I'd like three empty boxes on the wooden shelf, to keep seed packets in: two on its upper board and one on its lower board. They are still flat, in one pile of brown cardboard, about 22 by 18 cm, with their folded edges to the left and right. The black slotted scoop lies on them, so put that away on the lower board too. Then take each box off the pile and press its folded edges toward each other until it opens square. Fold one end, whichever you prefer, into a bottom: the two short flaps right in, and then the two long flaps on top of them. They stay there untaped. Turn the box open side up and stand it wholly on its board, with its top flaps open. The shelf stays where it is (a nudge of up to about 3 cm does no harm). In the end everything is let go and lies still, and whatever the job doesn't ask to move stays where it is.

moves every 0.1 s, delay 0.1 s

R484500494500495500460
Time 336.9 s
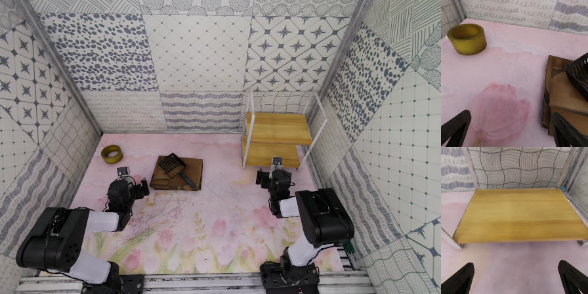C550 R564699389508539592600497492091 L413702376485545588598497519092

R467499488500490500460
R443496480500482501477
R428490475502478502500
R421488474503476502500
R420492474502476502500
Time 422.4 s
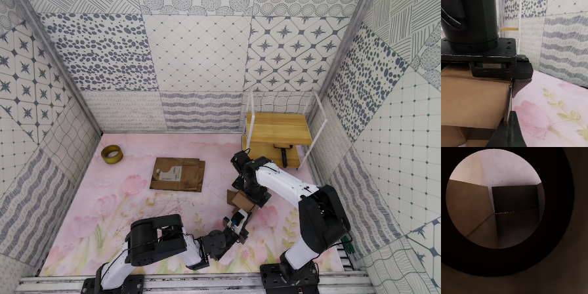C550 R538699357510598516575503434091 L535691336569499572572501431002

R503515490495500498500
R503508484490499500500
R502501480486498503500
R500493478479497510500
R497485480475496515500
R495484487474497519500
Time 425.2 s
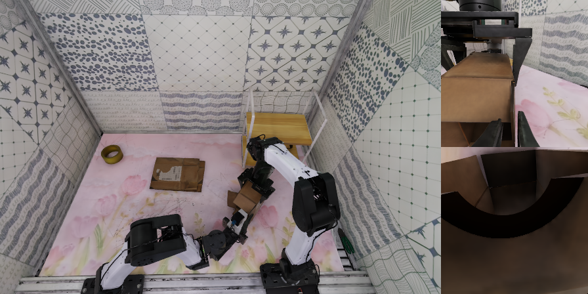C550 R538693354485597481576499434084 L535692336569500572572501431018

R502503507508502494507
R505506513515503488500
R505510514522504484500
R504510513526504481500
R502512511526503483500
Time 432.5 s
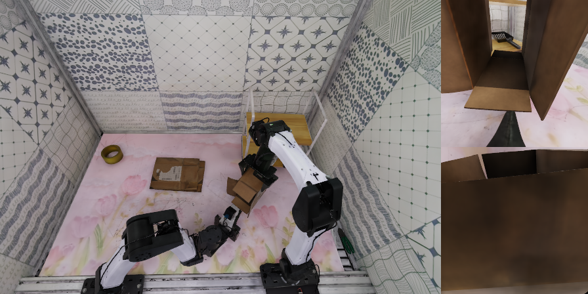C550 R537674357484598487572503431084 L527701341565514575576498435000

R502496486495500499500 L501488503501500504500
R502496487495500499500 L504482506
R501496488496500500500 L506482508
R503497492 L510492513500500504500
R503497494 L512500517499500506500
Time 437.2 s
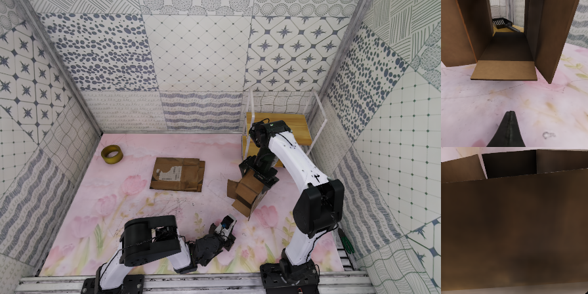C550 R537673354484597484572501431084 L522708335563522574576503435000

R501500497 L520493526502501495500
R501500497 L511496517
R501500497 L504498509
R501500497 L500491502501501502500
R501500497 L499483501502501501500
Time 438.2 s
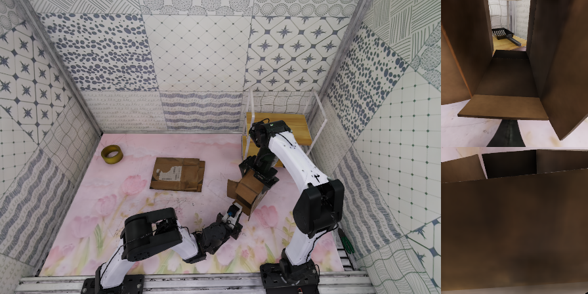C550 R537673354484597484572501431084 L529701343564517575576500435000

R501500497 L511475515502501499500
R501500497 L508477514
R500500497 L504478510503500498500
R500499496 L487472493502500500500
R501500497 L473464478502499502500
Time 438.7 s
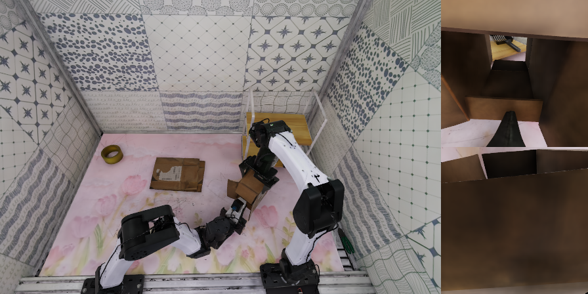C550 R537673354484597484572501431084 L532697346564517575576500435000

R501500497 L470450473502500501500
R501500497 L476442474503501500500
R501500497 L491444491504501498500
R502500497 L499453504504501498500
R502500497 L511473519504500500500
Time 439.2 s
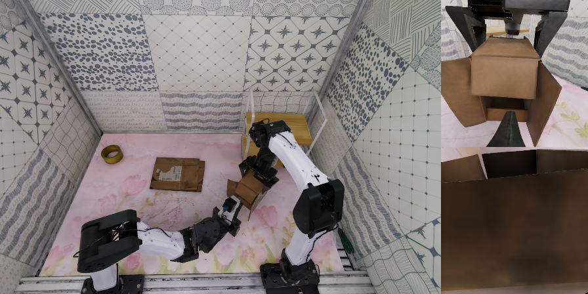C550 R536673354483597484572501431084 L526676338566512574575498434000

R501500497 L519484528504500501500
R501500497 L515492526503499501500
R501500497 L509505517501500504500
R501499496 L486517484499499505500
R501499496 L466521458498497504500
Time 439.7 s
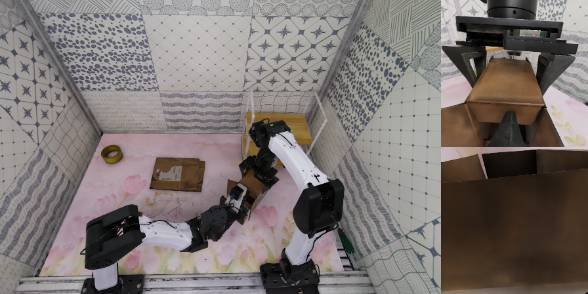C550 R537673354484597484572501431084 L531670345564508576576498436000

R501499496 L475520446498498505500
R501499497 L495503445498499502500
R501499497 L511486467500499497500
R501499497 L513486483500498497500
R501499497 L506488497500497497500
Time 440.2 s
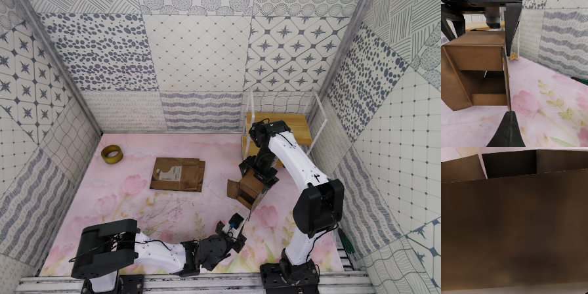C550 R537673354484597484572501431084 L529678325567515573574502432000

R501499497 L501495502500497499500
R501499497 L497503503
R501499497 L497504502
R501499497 L498504502
R501499497 L498504501
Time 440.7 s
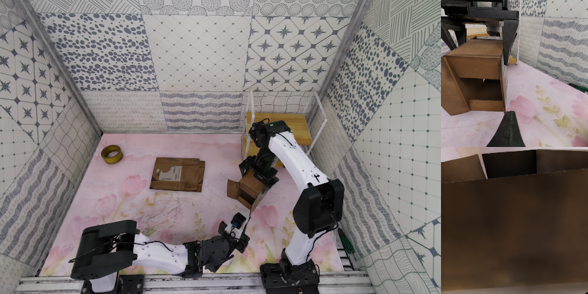C550 R537673354484597484572501431084 L530675325565513575575500434000

R501499497 L498503501
R501499497 L498502501
R501499497 L499502501
R501499497
R501499497
R501499497
R501499497
R501499497 L510501500
R501499496 L520501500
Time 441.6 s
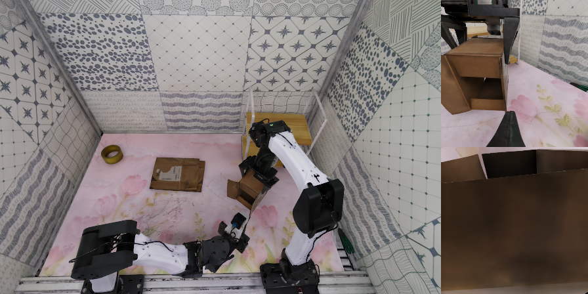C550 R537673354484597484572501431084 L530676325565514575576501435000

R501499497 L527499512
R501499497 L528495524
R501499497 L505494531
R501499497 L483495536
R501499496 L477497532
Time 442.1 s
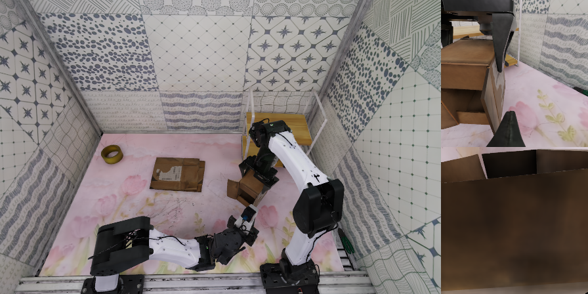C550 R536673354484597484572501431084 L537678332563515576577501436000

R502500495 L481490528501503498500
R502500495 L494480521502504496500
R502500495 L501478516503504495500
R502500495 L504478508503504495500
R502500495 L506478504503503495500
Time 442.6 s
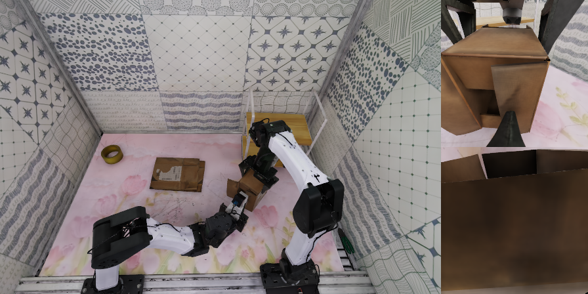C550 R536673354483597485572501430084 L530682343562519576577502437000

R502500495 L481478498503503495500
R502500495 L455479493503502496500
R502500496 L436479501503502496500
R501500496 L434473513504502494500
R501500496 L455471532505502492500
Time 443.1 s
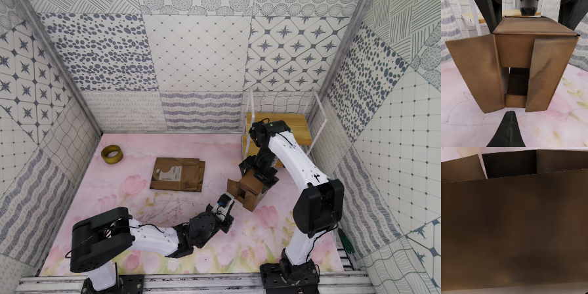C550 R536673354483597484572501430084 L515682343562521576577503436000

R501500496 L473478541505504494500
R502500496 L505483540505506496500
R502500496 L527485536504507497500
R501500496 L535485519504507497500
R501500496 L528487503504507498500
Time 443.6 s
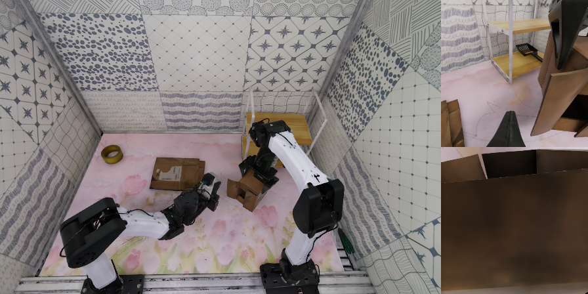C550 R536673354483597484572501431084 L508679361560517578579500439000

R501500496 L518491485503505499500
R502500496 L518492475503504499500
R502500496 L521492466502503499500
R501500496 L520493463
R498499501 L524491463502502498500
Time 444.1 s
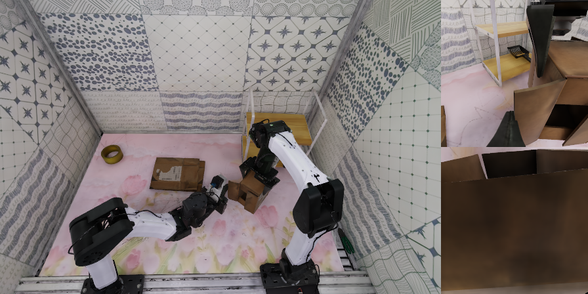C550 R538673352486597481573497431084 L514678356562517577578501437000

R495499506502501502500 L529490463502504497500
R492499510504501504500 L534488473502506497500
R489499510504501505500 L539487481502508496500
R487499508503501506500 L537485490502508495500
R494499506502500502500 L525487498501505496500
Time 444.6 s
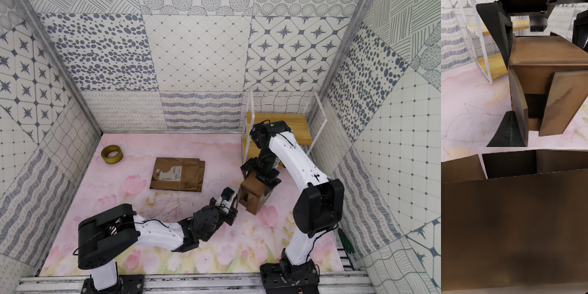C550 R538673352486597480572497431084 L523679347561517577578503438000

R498499505 L517490499501504497500
R501500503 L514490499501503497500
R502501500 L495498471501503497500
R502501498 L477504445501503497500
R503501498 L476503449501503497500
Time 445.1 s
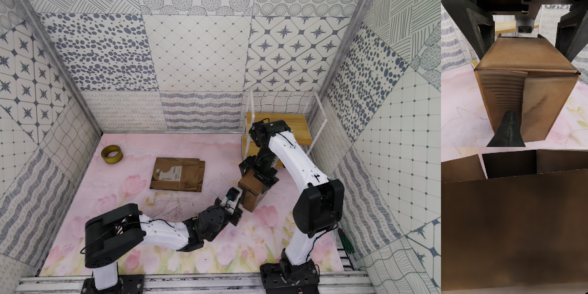C550 R536673354482597483572501431084 L525681344563518576577503436000

R506502499 L484485474502500494500
R506501499 L496470501503497489500
R506501499 L497472506502497490500
R505500498 L498476504502498492500
R505500498 L498478504502498493500
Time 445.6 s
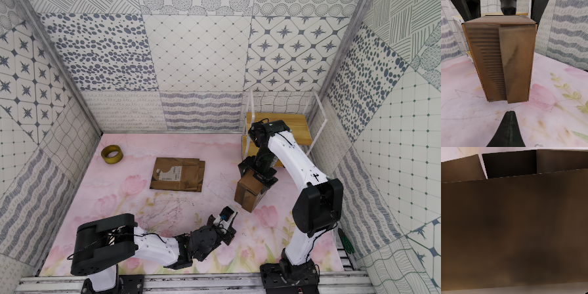C550 R536673354482597483572501431084 L521684333565519574574504433000

R504500498 L498480503502499494500
R503500497 L499487502501499496500
R502500497 L500495501
R501500497
R501500497
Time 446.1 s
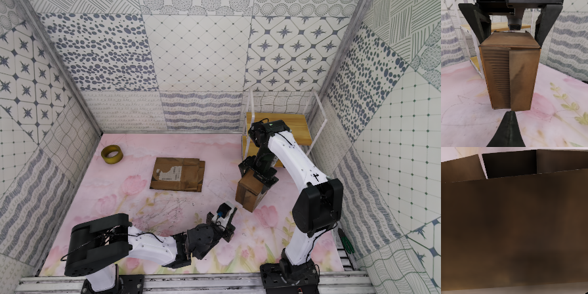C550 R536673354484597483572500431084 L520679334565514575576501435000

R501500497
R501500497
R501500497 L501501499
R501500496
R501500497
R501500496
R501500497 L501502499
R501500497 L501502499
R501499497 L500502500
R501488495507494503500 L489512505496503505500
R502477493516489506500 L478522510492506509500
R504460489528483510500 L457529520487507512500
R506447488539479513500 L443534526484508514500
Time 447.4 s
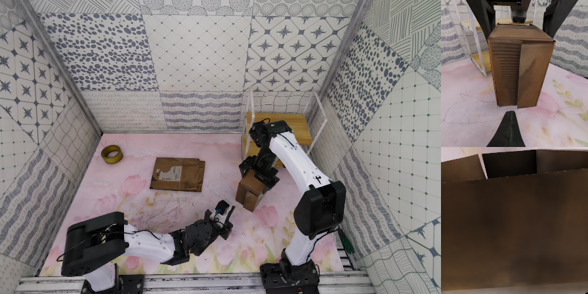C550 R537670352482598487576505435084 L516681337565519574575501434000

R507444496547478513500 L437536528483508515500
R507449506551478512500 L438539525483510516500
R506455523555480508500 L440541522482511517500
R504455537560480506500 L440542520482512517500
R507452551564483502500 L440540520482512516500
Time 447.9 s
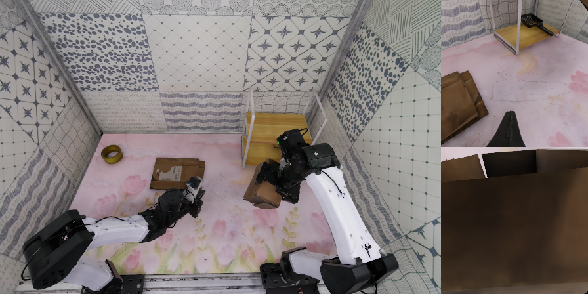C550 R545654338473594522586534462084 L488688357558541570577500436000

R511447559568485498500 L442535521483511515500
R519444567569488492500 L444529524484511513500
R525440570570490487500 L445530525484511513500
R536438572570494479500 L442536523482510514500
R544436571569497473500 L441538521480510514500
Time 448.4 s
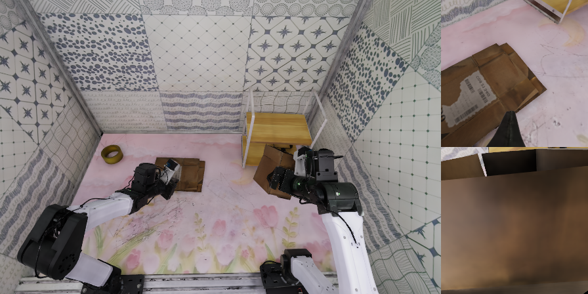C550 R556651347475573563592539490084 L459697374548562562578502437000

R557440564565502468500 L442536523481509513500
R569444559562507464500 L442534525481508511500
R565454547552508468500 L453528523485506508500
R557461537543508472500 L464522520489505505500
R539455529537504477500 L485517505492505501500
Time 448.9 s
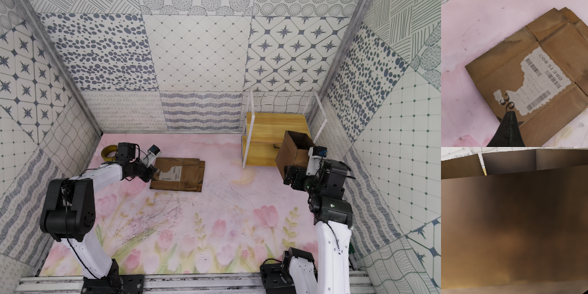C550 R576655359497552585598519492084 L432705392536578551579504438000

R518445524533499481500 L498514496494506499500
R504435522531495484500 L506513490495506498500
R501439519529495487500 L507512491496505498500
R500444517527496488500 L507511493496504498500
R500446516526496489500 L507511493496504498500
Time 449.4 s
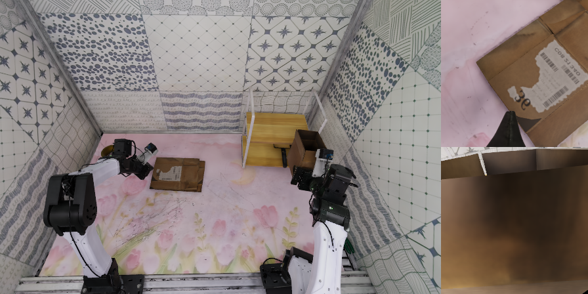C550 R583656362505545589599511489084 L428706394535581548578504437000

R501449515524497490500 L506510494496503498500
R502454514522498491500 L504507496498502498500
R503459513519499492500 L502502498
R504464512517499493500
R504467510515500494500
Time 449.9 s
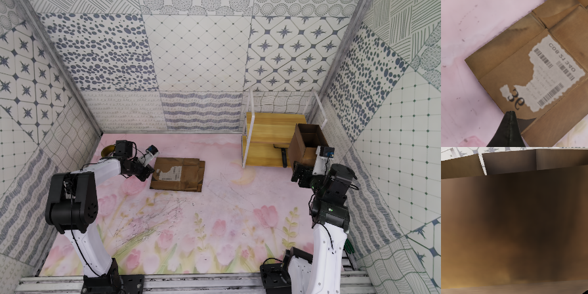C550 R582650363504536593599508493084 L430708392538581544576501435000

R504470509514500494500
R504475507511501495500
R503479506509501496500
R503484504507501497500
R502488503506501498500
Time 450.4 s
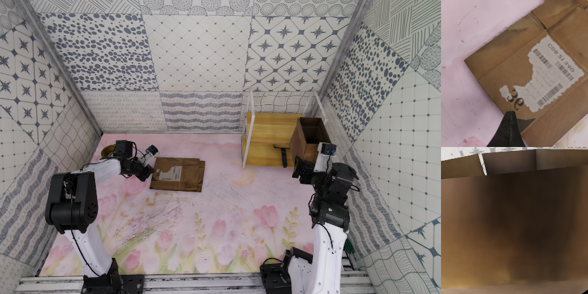C550 R583645365504528596600505494084 L430708392538581544576500434000

R502492502504501499500
R502496501
hold
hold
R500502499
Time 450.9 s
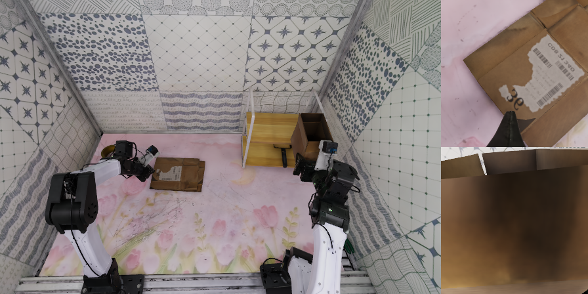C550 R583642366505523597600503494084 L430709392538581544576500434000

R500503499
R500503499
R500502499
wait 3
R503498512501501499500
R505495525504502498500
R506496546505502498500
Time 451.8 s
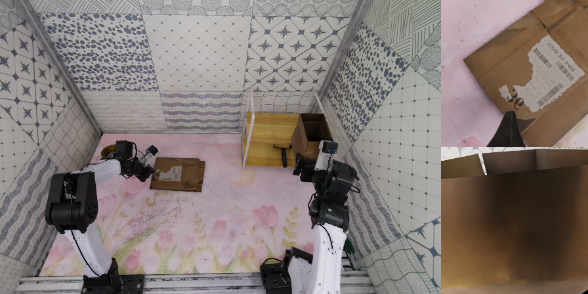C550 R583642367505523597600503494084 L430709392538581544576500434000

R508497562506502498500
R508498570506502499500
R508491571508502498500
R507481570511502497500
R506478571512501497500
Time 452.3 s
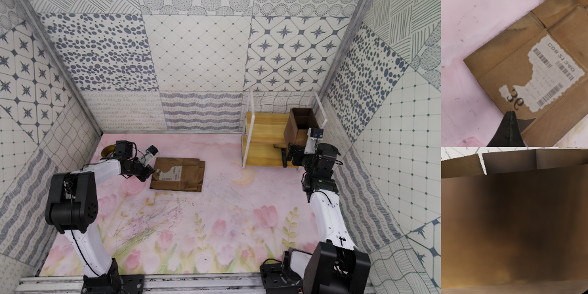C550 R584654391504530595600504494084 L430709392538581544576500434000

R505485567510501498500
R504492562508500498500
R503494544507500498500
R502495530507500498500
R502495516506500499500
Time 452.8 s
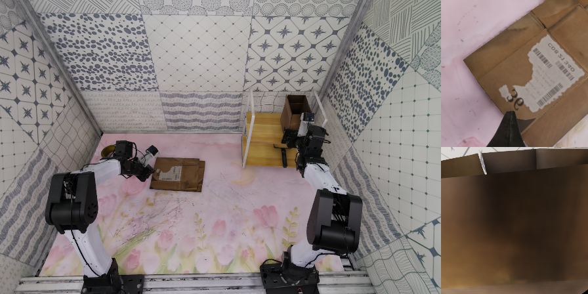C550 R585657413504527596600504494084 L430709392538581544576500434000

R501498511505500499500
R501500508503500499500
R501503506
R500503505
R500504505
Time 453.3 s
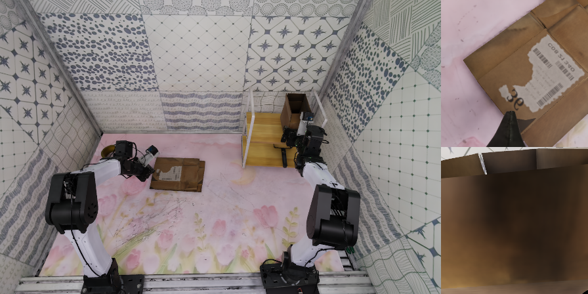C550 R586657416505524597600503494084 L430709392538581544576500434000

R500504504501500500514
R500505504500500500509
R500505503500500500507
R500507503
R500507503
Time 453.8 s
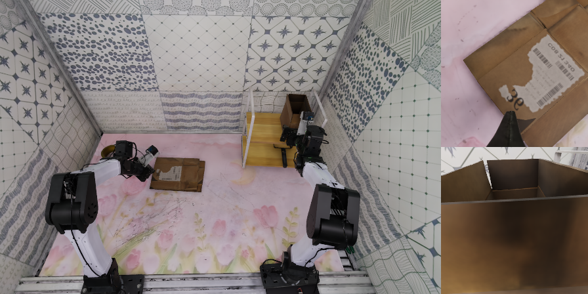C550 R586656416505522597600503494091 L430709392538581544576500434000

R500507502
R500504501
hold
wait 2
R499502488 L500508500
R497503477498499500500 L500516500
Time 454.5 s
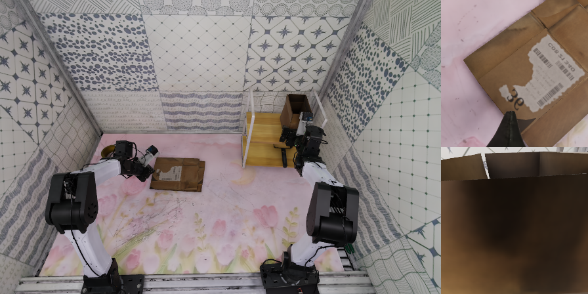C550 R586659417505523597600503494091 L430709392538581545576501435000

R497501454497500500500 L500521500
R498488438499500500500 L500523502
R481490436494501504494 L500525503
R466501444486501508494 L501528503
R444515463479499512488 L501527499
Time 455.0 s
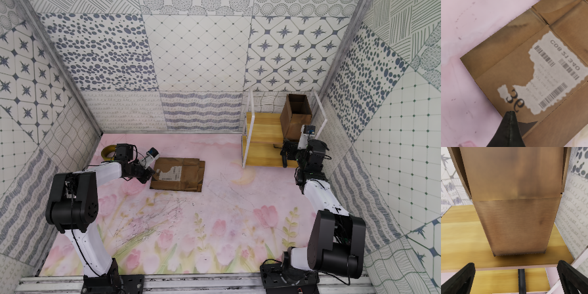C550 R582659398505527596600505494088 L430712392538580546576502435000

R430528475474497515488 L501524496
R427531480473497515488 L500519497
R430523481476498515494 L500516499
R431522481478498515500 L500514500
R430525482478498515500 L500514499
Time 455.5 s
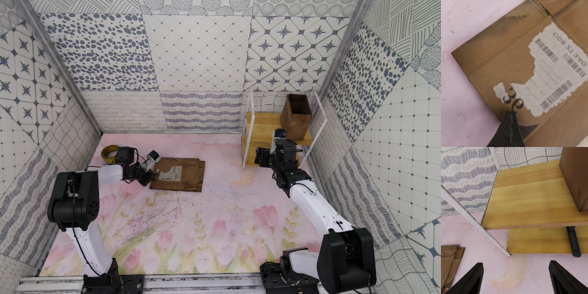C550 R549667390487551585598521503071 L430715391538580546576502435000

R430527486478498514500 L500515499497500500500
R429527491479498514500 L501514498497500500500
R430529495479497514500 L501509498
R430531497479496514500 L500505498
R430534502479494514500 L499506498
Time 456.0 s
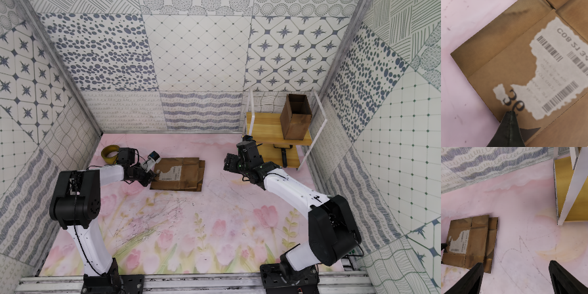C550 R517681385470569566593537503071 L430717392538580546576502435000

R428535505479493514500 L500505498
R430535513480493514500 L500505497
R432535519481493513500 L500505498
R446527521485495511500 L500505498
R459520520489496508500 L500504498
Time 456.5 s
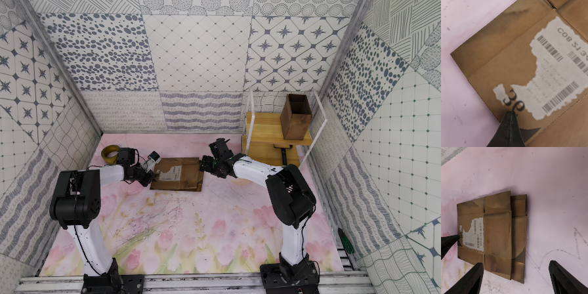C550 R490700391456578544587549499071 L430717392538580546576502435000

R474512510494497505500 L500504497
R481509505497498504500 L499504497
R487509499498498502500 L500504497
R488508499 L500503497
R489506500 L500503497
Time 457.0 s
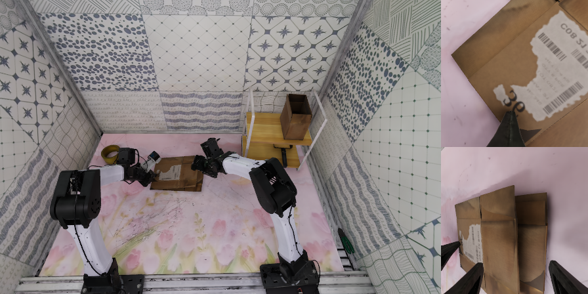C550 R481707395452579538585553497071 L430718392538580546576502435000

R489503501 L499503497
R488501501 L500503497
R487499502 L500503497
R489496503 L500503497
R493494503 L499503497
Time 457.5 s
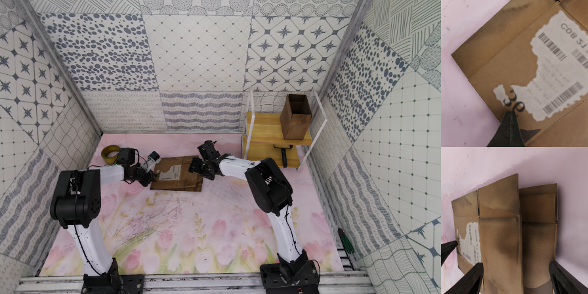C550 R478710394451579537584554497071 L430718392538580546576502435000

R496495503 L500503497
R497495503 L500503497
R497495503 L500503497
R497496503 L500503497
R498497502 L500503497
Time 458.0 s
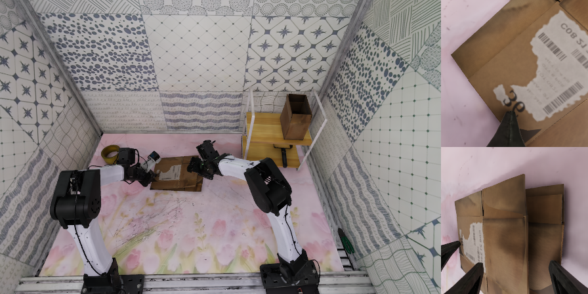C550 R477709395450578538584555498071 L430718392538580546576502435000

L500503497
R501503498 L499503497
R502503498 L499503497
R502502499 L499503497
L500503497
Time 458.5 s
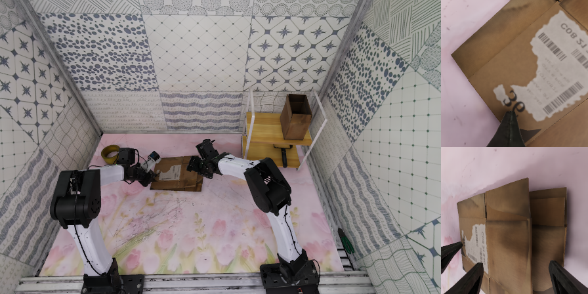C550 R476709395450578537584554498071 L430718392538580546576502435000

L500503497
L500503497
R498500500 L500505497
R495500499499499499500 L500506497
R493500499 L500506497
R491500499 L500507497
R490500497500500500500 L499507497
